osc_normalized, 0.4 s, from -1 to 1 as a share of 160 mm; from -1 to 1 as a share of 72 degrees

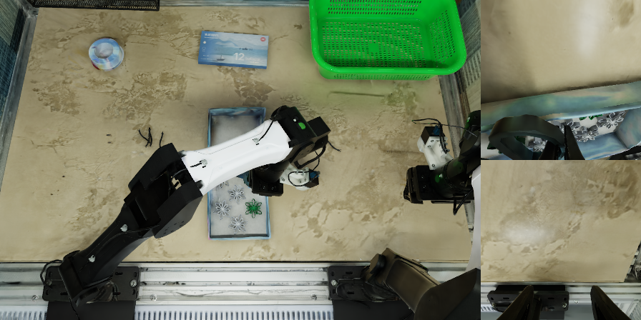R 173 -385 128, -1 0 -100, 0 -100 0, 55. L 208 -51 42, -16 21 -96, -98 4 18, 8. Camera 1 -2 870, 31 -1 -95, 0 -100 1

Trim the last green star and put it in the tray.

[0.000, 0.000, 0.000, 0.000, 0.000, 0.000, -0.18, -0.039, 0.057, -0.043, -0.002, -0.014, -0.102, 1.00]
